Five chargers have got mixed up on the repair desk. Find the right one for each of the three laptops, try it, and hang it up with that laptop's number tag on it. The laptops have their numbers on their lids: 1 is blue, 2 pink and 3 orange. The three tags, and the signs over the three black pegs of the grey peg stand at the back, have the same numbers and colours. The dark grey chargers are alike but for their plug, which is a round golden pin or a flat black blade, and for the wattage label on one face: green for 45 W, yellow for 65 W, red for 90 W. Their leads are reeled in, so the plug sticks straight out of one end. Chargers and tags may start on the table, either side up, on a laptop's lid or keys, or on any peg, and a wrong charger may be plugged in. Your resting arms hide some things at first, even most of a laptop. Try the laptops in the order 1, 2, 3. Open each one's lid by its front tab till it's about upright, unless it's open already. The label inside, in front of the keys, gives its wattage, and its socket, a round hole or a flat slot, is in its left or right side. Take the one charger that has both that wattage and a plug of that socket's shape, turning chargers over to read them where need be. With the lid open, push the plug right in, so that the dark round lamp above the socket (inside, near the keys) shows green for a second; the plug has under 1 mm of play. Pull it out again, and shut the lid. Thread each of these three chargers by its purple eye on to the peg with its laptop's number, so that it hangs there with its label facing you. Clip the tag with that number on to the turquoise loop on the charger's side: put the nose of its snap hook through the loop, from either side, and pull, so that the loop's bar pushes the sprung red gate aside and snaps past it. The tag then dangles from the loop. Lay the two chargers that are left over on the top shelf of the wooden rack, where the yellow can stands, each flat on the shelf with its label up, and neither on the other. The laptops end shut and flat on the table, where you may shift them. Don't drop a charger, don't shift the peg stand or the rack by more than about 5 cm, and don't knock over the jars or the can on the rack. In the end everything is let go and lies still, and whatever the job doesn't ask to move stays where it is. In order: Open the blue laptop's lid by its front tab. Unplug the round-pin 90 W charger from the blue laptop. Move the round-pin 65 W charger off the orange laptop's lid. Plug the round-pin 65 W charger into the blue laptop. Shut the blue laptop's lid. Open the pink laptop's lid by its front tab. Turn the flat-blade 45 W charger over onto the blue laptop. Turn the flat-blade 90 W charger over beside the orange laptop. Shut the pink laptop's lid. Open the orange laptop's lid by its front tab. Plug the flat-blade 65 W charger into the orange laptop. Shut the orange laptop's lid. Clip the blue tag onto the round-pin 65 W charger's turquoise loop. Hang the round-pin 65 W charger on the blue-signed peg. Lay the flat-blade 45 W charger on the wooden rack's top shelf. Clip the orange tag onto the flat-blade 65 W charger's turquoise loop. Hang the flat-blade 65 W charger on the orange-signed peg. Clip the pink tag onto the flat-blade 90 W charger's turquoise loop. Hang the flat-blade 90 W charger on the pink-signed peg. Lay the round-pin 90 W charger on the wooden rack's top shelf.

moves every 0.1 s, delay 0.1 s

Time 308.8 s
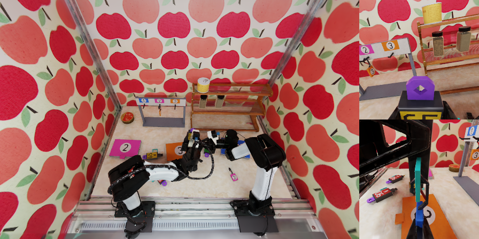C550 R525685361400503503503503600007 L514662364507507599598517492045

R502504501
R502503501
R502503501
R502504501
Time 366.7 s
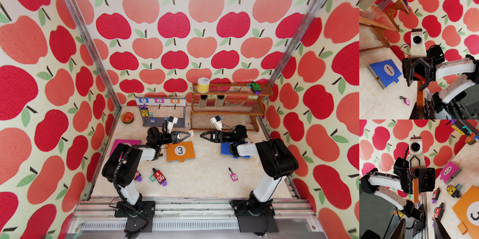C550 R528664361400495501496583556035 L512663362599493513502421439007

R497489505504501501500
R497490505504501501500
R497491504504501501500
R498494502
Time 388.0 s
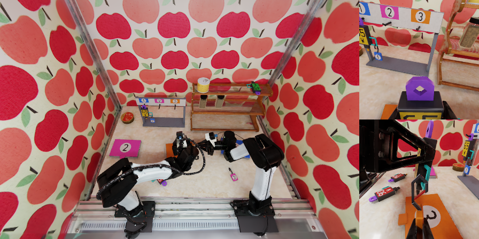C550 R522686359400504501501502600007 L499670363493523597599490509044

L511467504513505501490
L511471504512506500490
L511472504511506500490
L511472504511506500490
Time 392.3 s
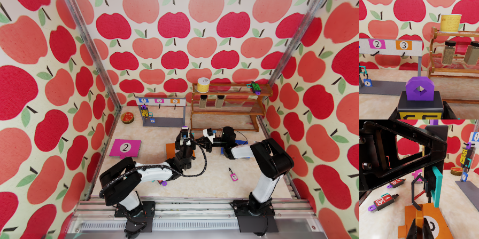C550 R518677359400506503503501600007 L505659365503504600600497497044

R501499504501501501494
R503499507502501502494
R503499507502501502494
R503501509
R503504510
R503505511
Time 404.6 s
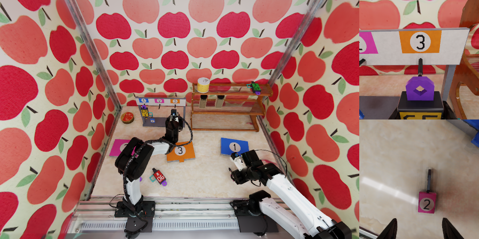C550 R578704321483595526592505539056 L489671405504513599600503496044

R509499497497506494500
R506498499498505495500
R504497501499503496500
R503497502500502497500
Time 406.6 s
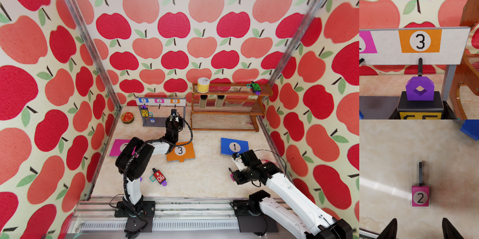C550 R581704320491596525594500534056 L489672405503514599600503496044

L500498503
L500498503
L501497502
L501496502
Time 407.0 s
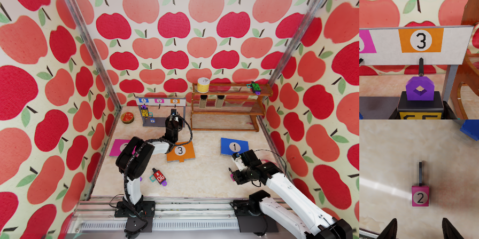C550 R581704320491596525594500534056 L489672406504514599600503496044

L501496501
L501495501
L501496501
L500496501
L500497501
hold
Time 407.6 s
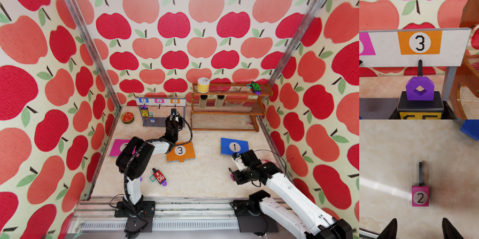C550 R581704320491596525594500534056 L489671406504513599600503495044

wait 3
L500500501
hold
L500500503
L500501504
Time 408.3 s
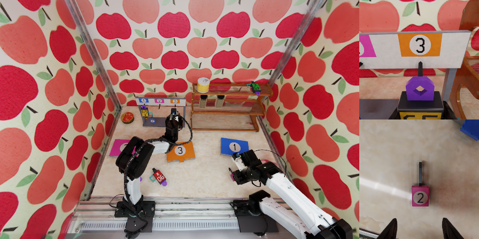C550 R581704320491596525594500534056 L489671406504512599600503495044

L500502505
L500502504
L500503504
L500504504
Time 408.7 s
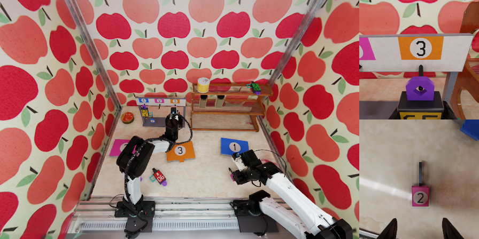C550 R581704320491596525594500534056 L489670408504512599600502495044

L500504505
L500504506
L500503504
L500503503
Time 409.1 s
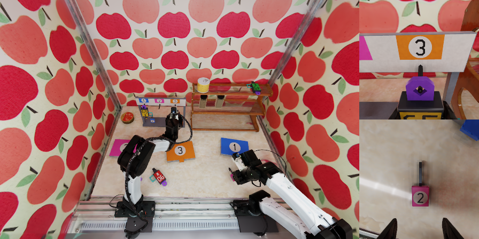C550 R581704320491596525594500534056 L489671409504512599600502495044

L500502502
L499502501
L499501501
hold
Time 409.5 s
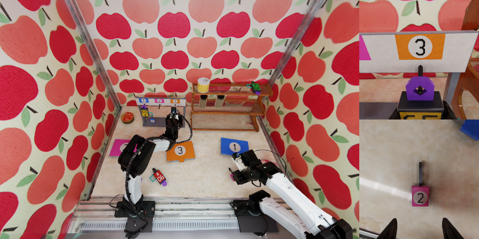C550 R581704320491596525594500534056 L489671410505512599600502495044

hold
L500502501
L500503502
L500504504
L500505505
L500504506
L500504507501500500490
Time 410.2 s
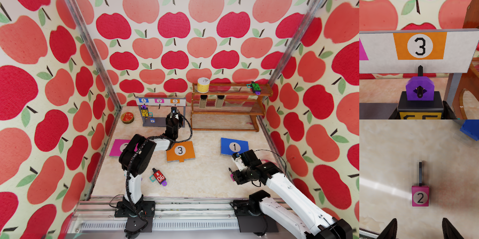C550 R581704320491596525594500534056 L489672411504513599600503495044

L500502505
L501502505
L502500506503501500490
L502500506504500500490
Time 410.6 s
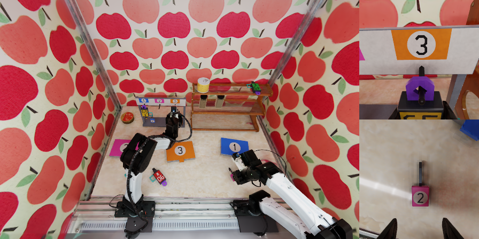C550 R581704320491596525594500534056 L489673414504512599600503496044

L501500505504500500490
L501499504503500499490
L500499502
hold
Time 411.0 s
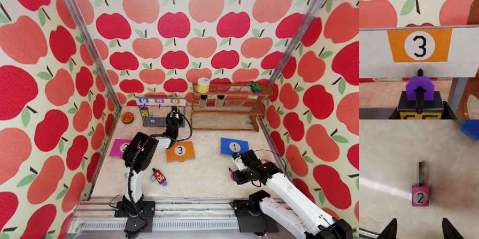C550 R581704320491596525594500534056 L489674415504510599600503496044

hold
hold
hold
hold
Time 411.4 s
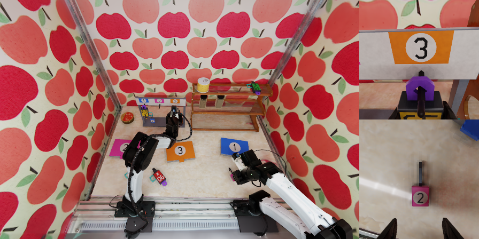C550 R581704320491596525594500534056 L489673416504509599600503496044

hold
hold
L501502499
L501502499
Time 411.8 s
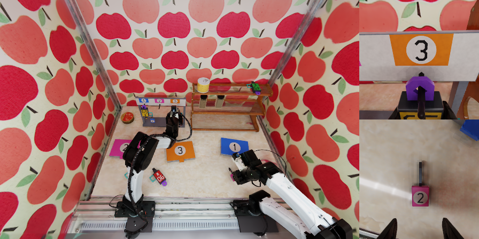C550 R581704320491596525594500534056 L489673416504508600600502496044

L501503499500500501522
L501502499500500501522
L500502499499500501520
L500506499
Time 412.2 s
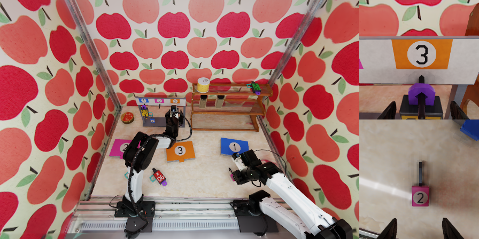C550 R581704320491596525594500534056 L489671416504506600600501496065

L501508499497500502500
L501508499497500502500
L500508499497500502500
L500508499497500502500
L500506499
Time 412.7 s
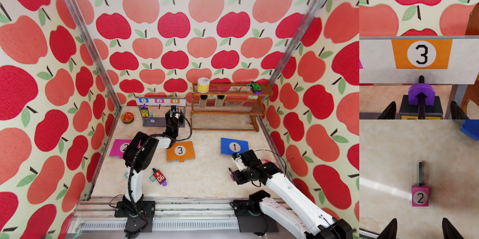C550 R581704320491596525594500534056 L489672416504507600600502496065

L501504499
L500502499
hold
hold
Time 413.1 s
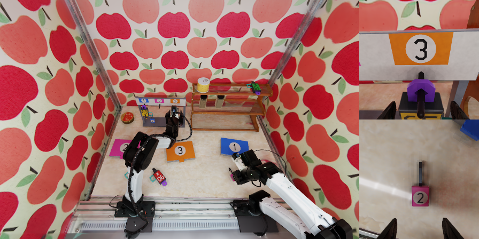C550 R581704320491596525594500534056 L489673416504508600600503496065

hold
L501497493
L502495486500501500500
L501489474
L500476466
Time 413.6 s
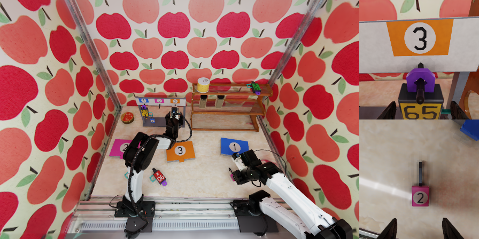C550 R581704320491596525594500534056 L489676413504511599600504495065

L497472464503504502505
L493474467502507505505
L492488470499511510500
L494498472497515514500
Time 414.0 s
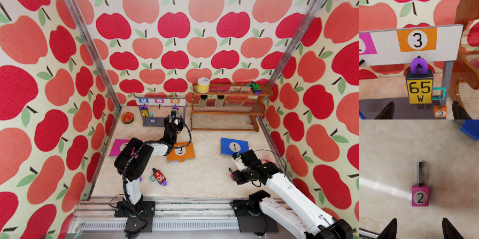C550 R581704320491596525594500534056 L488672402509512599599508490070

L495504473496518517500
L496506473495520518500
L499505472495522518500
L500505471495522518500
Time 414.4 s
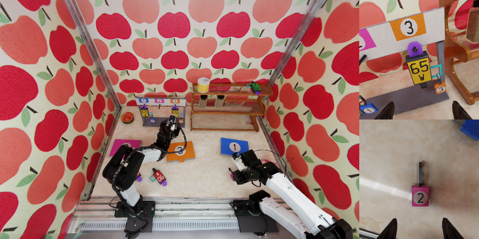C550 R581704320491596525594500534056 L485674394521521596594523475070

L500507470495523518500
L500511469494523519500
L499513468493523519500
L499514467493523519500
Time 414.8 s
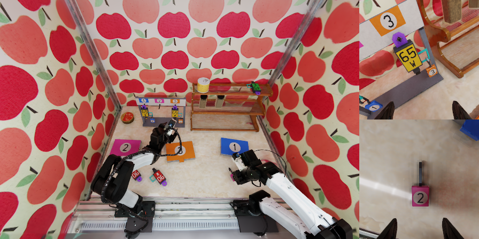C550 R581704320491596525594500534056 L483676385536533587580538453070

L499514466493523519500
L499516466493523520500
L498517465492523520500
L497518464492522520500
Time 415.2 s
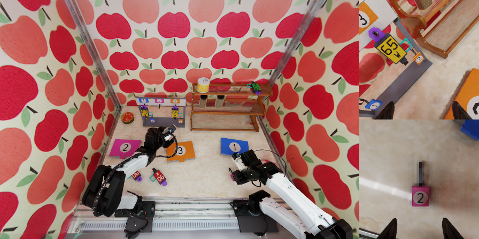C550 R581704320491596525594500534056 L482679377544545578563547438070

L496516464492522519500
L497513465493522518500
L496510466493522518500
L496506467494523517500
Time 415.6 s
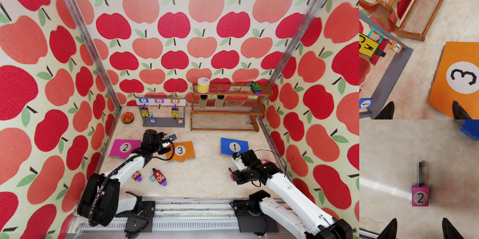C550 R581704320491596525594500534056 L481686366547563562536550421070

L497504467494523517500
L497505466494523517500
L497506465493523517500
L496507464493522517500
